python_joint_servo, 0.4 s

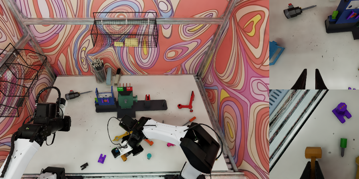R joints 54 94 59 -47 -26 -70, 123 -16 64, -27 37 -89, 82 57 -1, 8. L joints -5 52 50 -50 -1 0, 253 285 182, 62 -5 -79, -8 -100 0, 15. Camera -129 -56 880, 64 0 -77, -1 -100 0
right.servo_j([0.939, 1.635, 1.023, -0.813, -0.451, -1.216])
right.gripper.move(0.008)
left.servo_j([-0.088, 0.899, 0.866, -0.865, -0.015, -0.003])
left.gripper.move(0.015)

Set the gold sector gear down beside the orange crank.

right.servo_j([1.135, 1.625, 1.164, -1.023, 0.117, -1.403])
right.gripper.move(0.000)
left.gripper.move(0.014)
